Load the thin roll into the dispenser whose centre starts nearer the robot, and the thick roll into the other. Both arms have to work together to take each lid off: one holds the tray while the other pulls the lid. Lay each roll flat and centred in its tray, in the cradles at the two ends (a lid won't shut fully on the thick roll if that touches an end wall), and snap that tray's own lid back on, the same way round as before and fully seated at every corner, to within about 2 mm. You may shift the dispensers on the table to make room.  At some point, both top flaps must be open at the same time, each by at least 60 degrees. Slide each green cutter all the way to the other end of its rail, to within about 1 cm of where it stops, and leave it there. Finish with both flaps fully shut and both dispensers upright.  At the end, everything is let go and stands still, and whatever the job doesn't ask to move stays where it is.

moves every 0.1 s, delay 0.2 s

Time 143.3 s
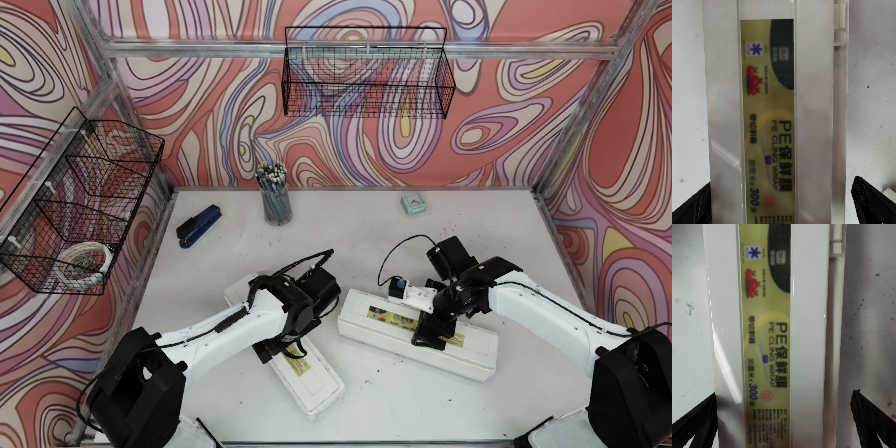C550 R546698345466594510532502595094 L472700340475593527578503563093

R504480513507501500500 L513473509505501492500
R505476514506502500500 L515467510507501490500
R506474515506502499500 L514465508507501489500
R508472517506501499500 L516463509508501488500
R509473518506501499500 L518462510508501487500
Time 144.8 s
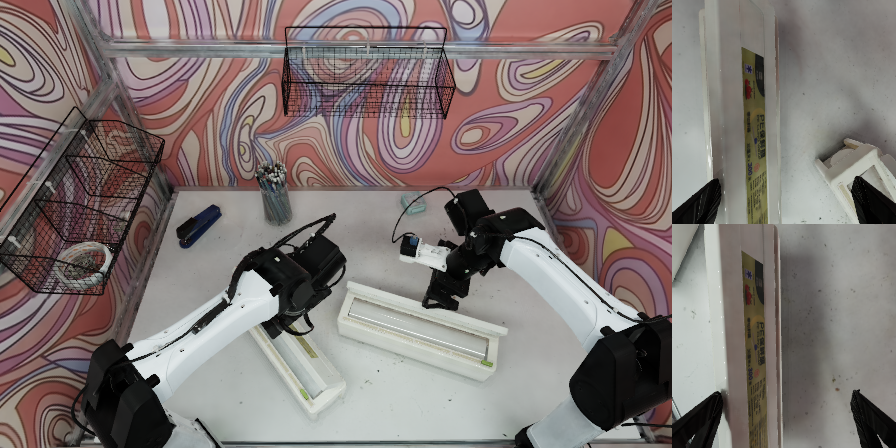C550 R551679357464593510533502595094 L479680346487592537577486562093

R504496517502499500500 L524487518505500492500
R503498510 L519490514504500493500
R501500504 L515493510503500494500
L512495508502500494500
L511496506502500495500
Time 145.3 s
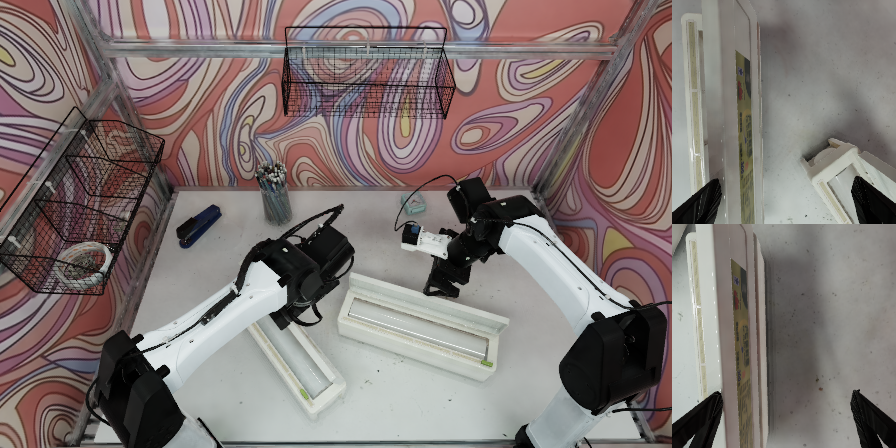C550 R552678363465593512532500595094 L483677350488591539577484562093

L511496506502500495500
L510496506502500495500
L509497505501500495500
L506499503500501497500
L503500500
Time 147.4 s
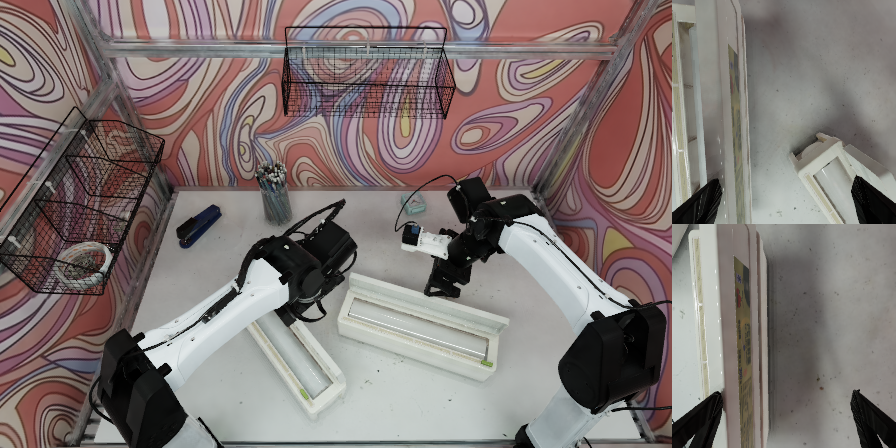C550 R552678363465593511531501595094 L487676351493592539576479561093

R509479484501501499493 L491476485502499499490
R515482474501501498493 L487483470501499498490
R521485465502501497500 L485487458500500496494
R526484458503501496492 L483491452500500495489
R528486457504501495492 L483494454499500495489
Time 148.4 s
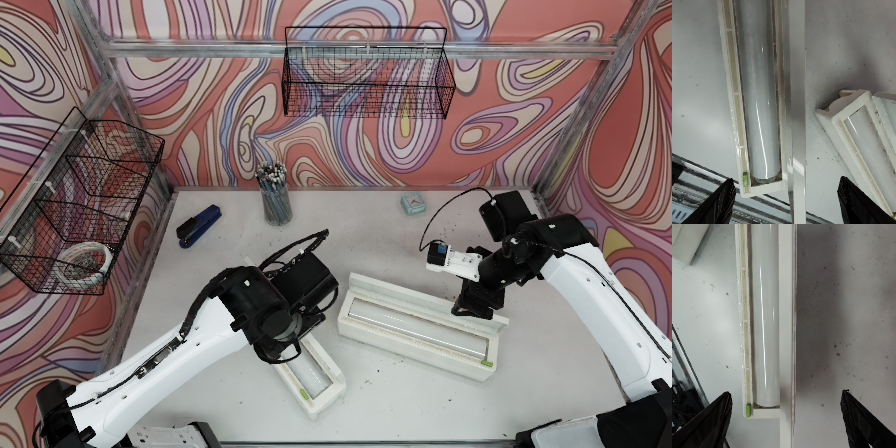C550 R561668345468594514531496595077 L482671328504595531577477560070

R522498469504501495500 L492505471499499496500
R523503470504501494486 L499511477497498495482
R524510470504501493487 L506521480496498495483
R528516465504501492493 L511529477494499494491
R527522470505501491483 L516531483494499493485
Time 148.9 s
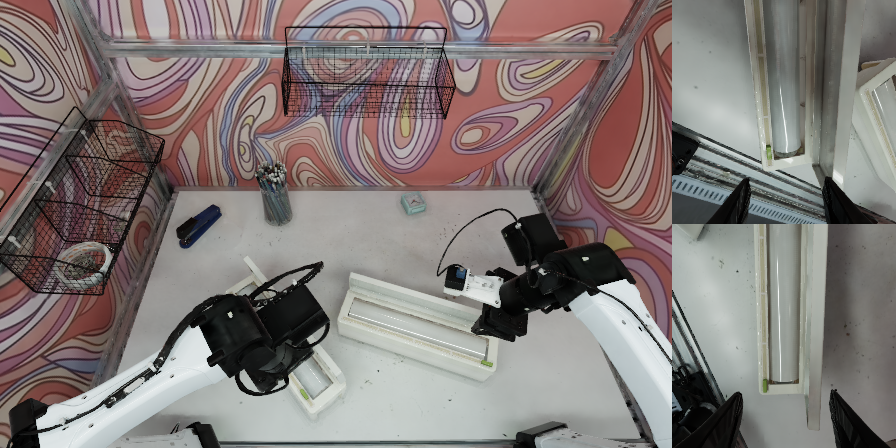C550 R568668333472594518531492595060 L481676315509597523578478559047

R524529478506501490483 L520531491495498491485
R521536486506502490491 L522533496496499491492
R517539498507502491488 L517529500499499493500
R513535506508502492488 L512522503502499494500
R509530512509501493493 L508515506504499495500
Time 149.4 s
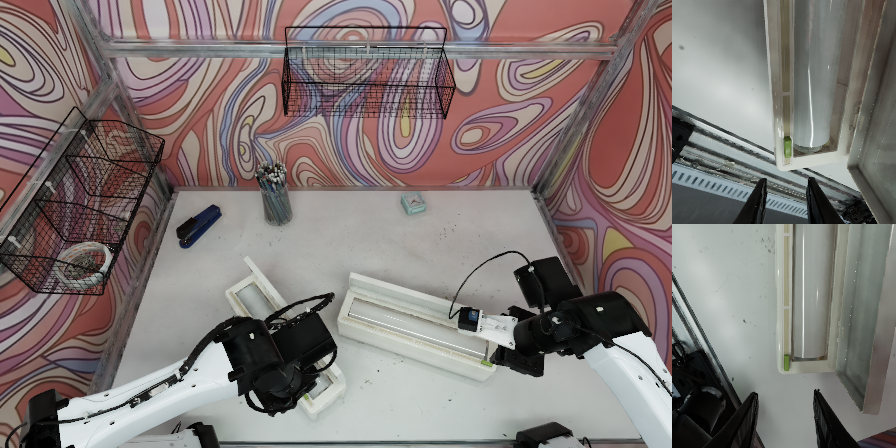C550 R576679321481596519531488594038 L485690307513599510577484561028

R507523513509501495500 L506511507505499496500
R504518511509501496500 L503508507505499497500
R503514509508501498500 L502506506505499497500
R502512507507501498500 L500505506505499498500
R502510505506501499500 L499504506505498498500
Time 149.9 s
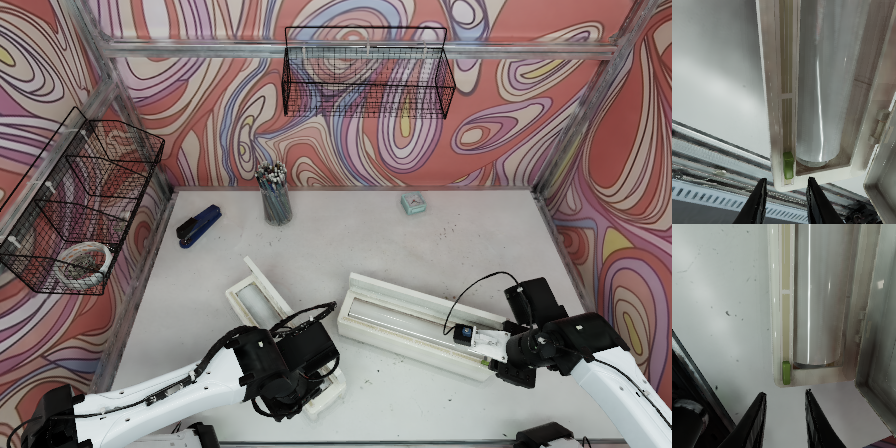C550 R578691322486597521531484594029 L487697306516598508577482561028

R502508504505501499500 L499502506505498498500
R502507503505501499500 L499500506505498498500
R503508502504501499500 L499498506505499499500
R503509501504501499500 L499498506505498499500
R503507501504501499500 L499498506504498499500
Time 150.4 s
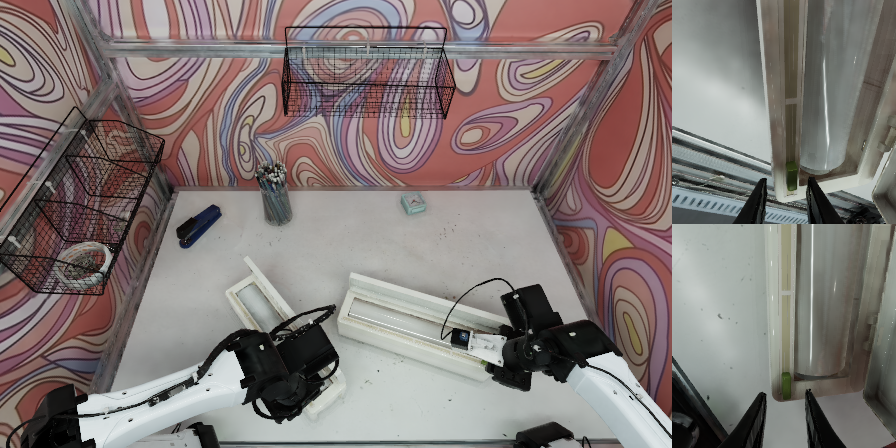C550 R578695322487596524530481593029 L487699306517598508577482561028

R503503502504501499500 L499499505504499499500
R502501503504501499500 L498499504503499500500
R502500503504501499500 L498500503
R503500502504501499500 L499500503
R503500502503501499500
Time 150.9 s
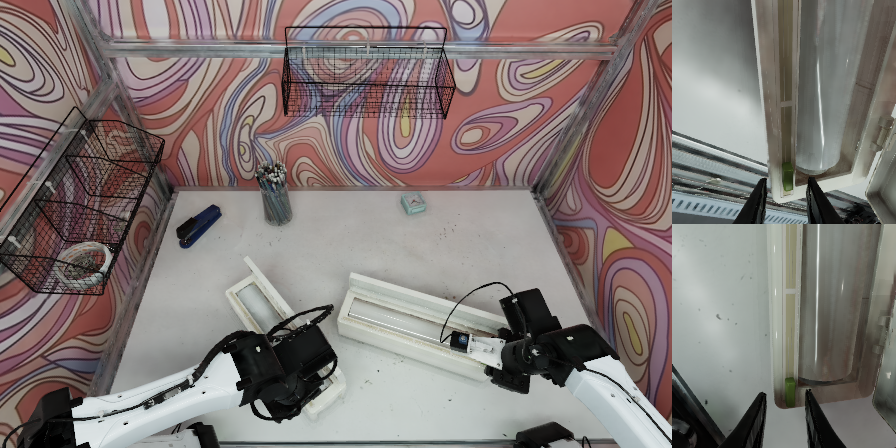C550 R578697322487596524530481593029 L487699307518598511576479561028

R503501501503501499500
R502501501
hold
hold
hold
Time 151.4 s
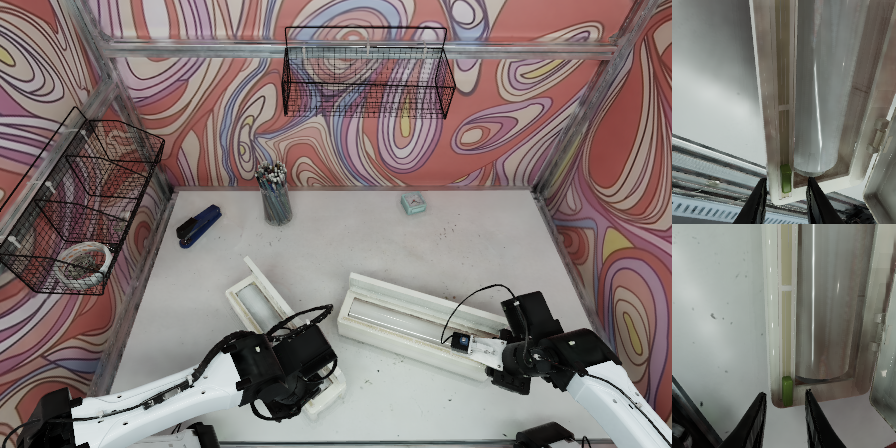C550 R579698322488596527531478593029 L487699307518598512576478561028

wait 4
R499501500499500500495 L500501499500500500495
R499501500499500500495 L500501499500500500495
R499501500499500500494 L500501499500500500494
R500500500500501500494 L500500500500500500494
R500500500500501500494 L500500500500500500494
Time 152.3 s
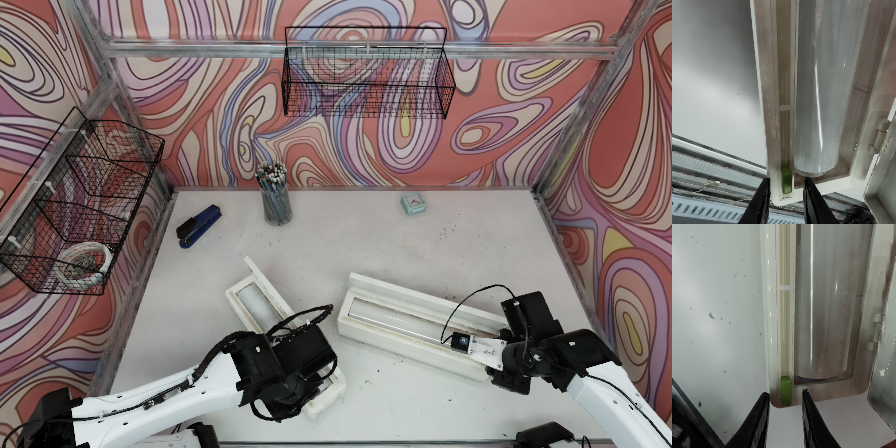C550 R579697323488595527530477592024 L487699307518598512576478561023

R500500500500501500494 L500500500500500500494
R500500500500500500494 L500500500500500500494
R500500500500500500494 L500500500500500500494
R500500500500500500495 L500500500500500500495
R500500500500500500495 L500500500500500500495
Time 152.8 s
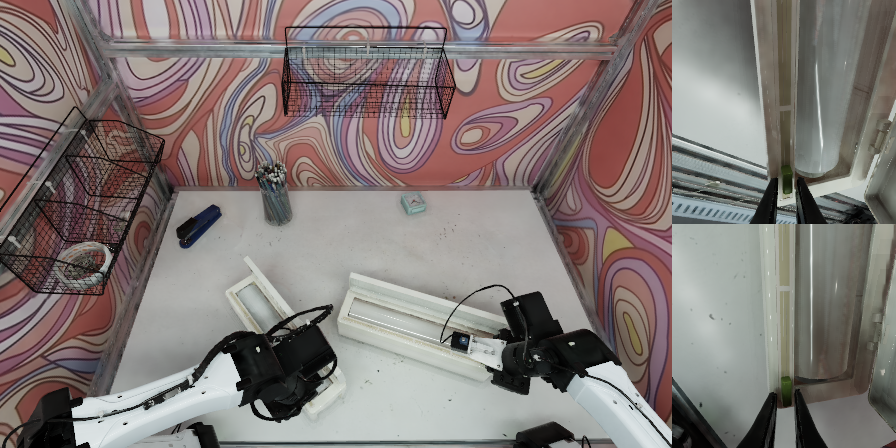C550 R579697323488595527531477592013 L487699307518598512576479561012

R500500500500500500495 L500500500500500500495
R500500499499500500495 L499500499500500501495
L499500499500500501495
L499500499500500501495
L499500499500500501507
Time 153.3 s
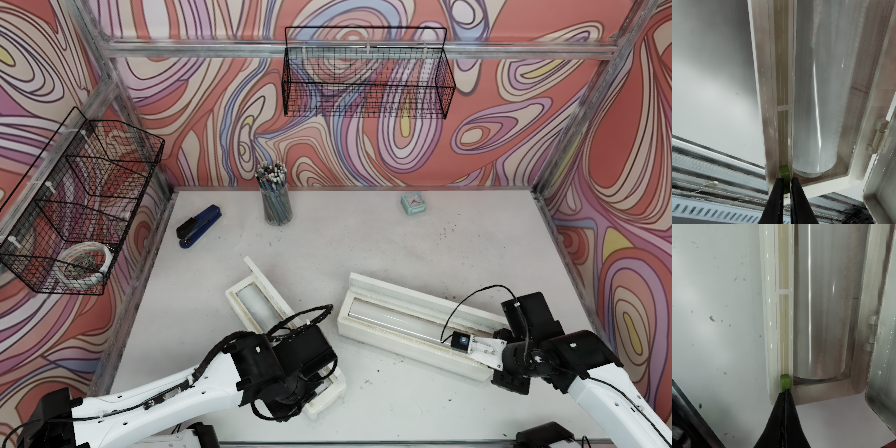C550 R579697323487595529531477592000 L487699308518598513576478561006

hold
R496500503500500500507 L497500503
R491500505 L494500505
R491500505 L494500506
R491499505 L494500506
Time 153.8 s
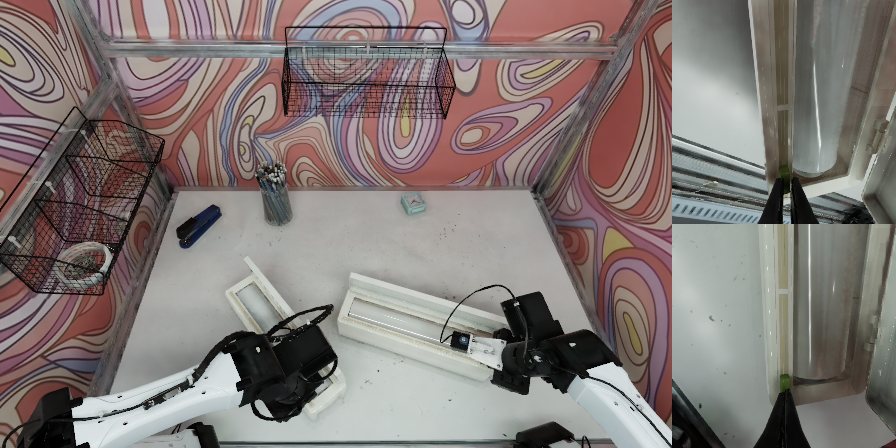C550 R578697323487595528531477592000 L487699308518598513576478561006

R492500504 L494500506
R491500504 L494500507
R492500504 L495500506
R496500503 L494500507
R499500502 L494500507
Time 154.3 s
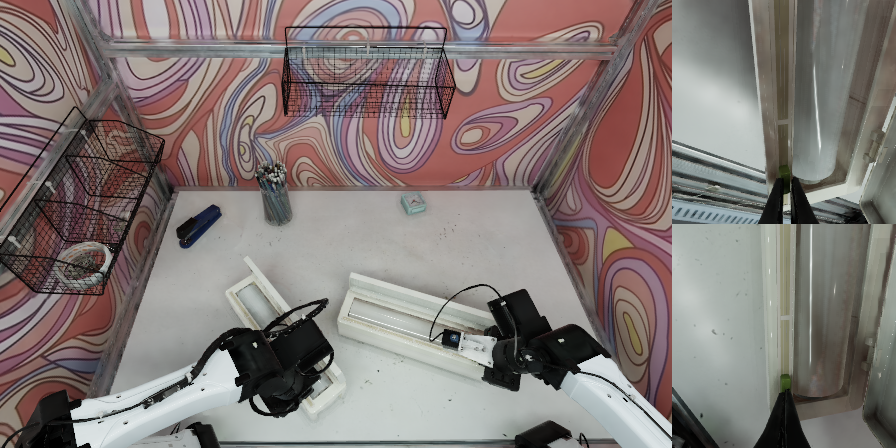C550 R574697324487595528530477593000 L485699310518598513576478562006

L494500508
L496501505
L497500503
L499500502
L499500502
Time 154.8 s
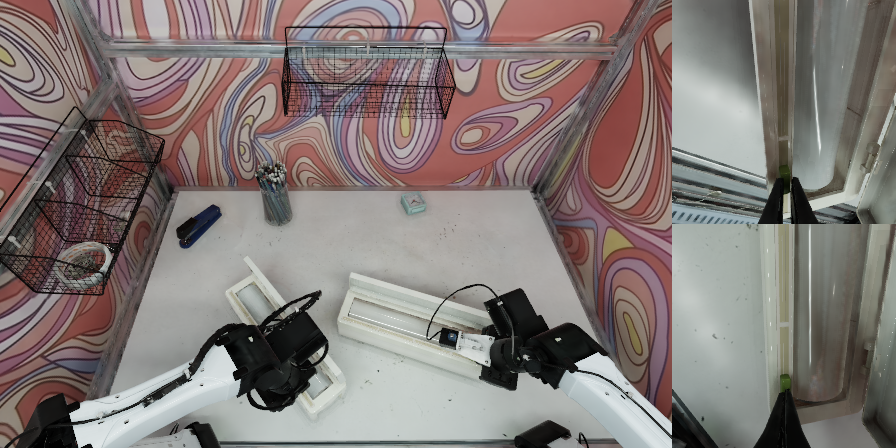C550 R574697324487595528531477592000 L484699312517598513576479562006

L499500502
hold
hold
hold
hold
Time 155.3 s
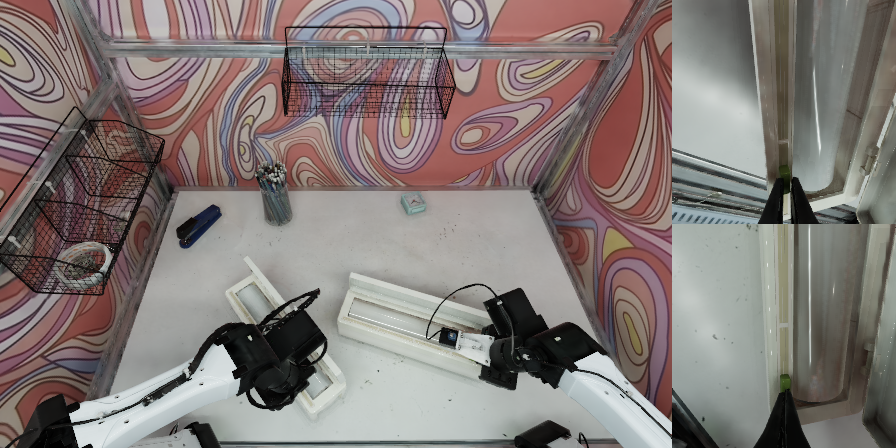C550 R574697325487595528531477592000 L483699312517598513576479562006

hold
hold
R500500501500500500523
R500500501500500500523
R500501498499500500514
R500499497
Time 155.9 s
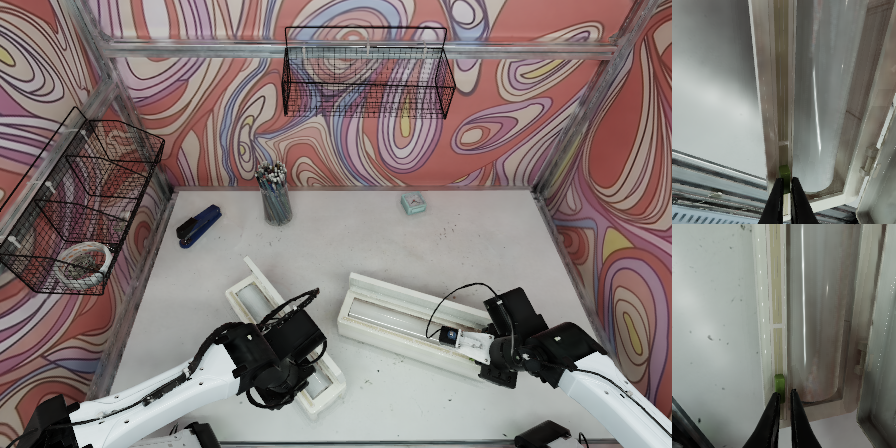C550 R574697326488595529531476592016 L483699312517598513576479561006

R500498497
R499498497
R499496497
R499494497
R499492498
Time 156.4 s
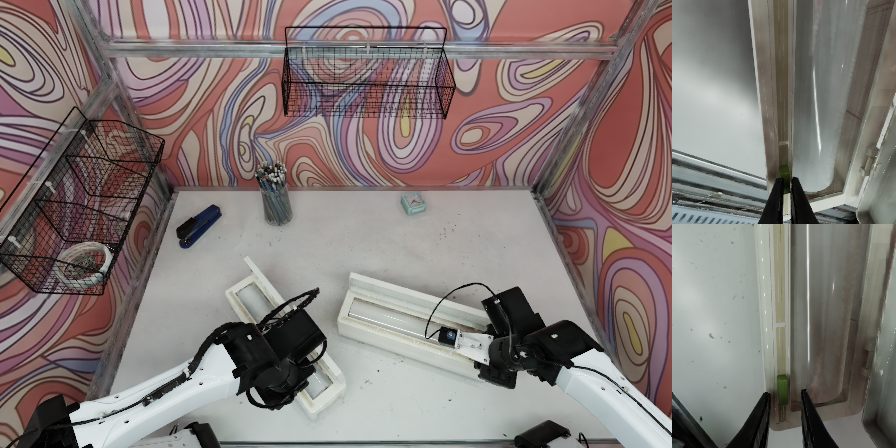C550 R574698325489595527531477592023 L483699312517598513576479561006

R499490499
R496490503
R493492506
R491495507
R491497508
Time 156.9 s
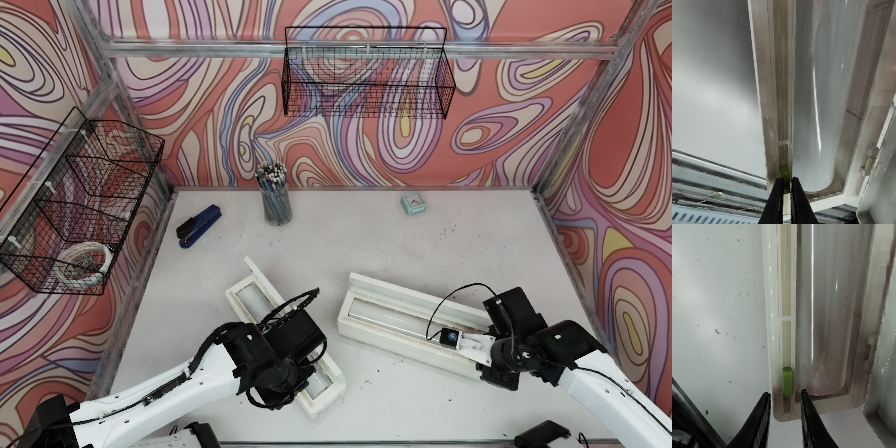C550 R574696324489596526531478593023 L483699312517598512576479561006

R493498508
R494498509
R495498509
R496500508
R497503506
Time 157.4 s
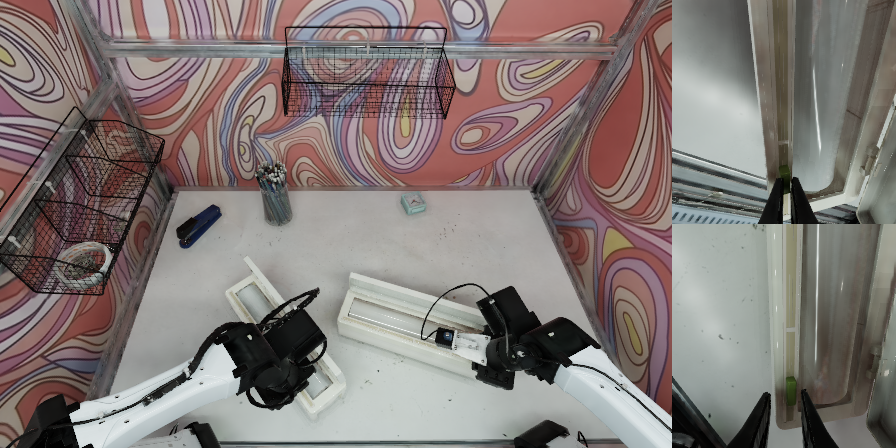C550 R572697324489596525531479593023 L483699312517598512576479561006

R498505504
R499505503
R499503503
R498501504
R498501504
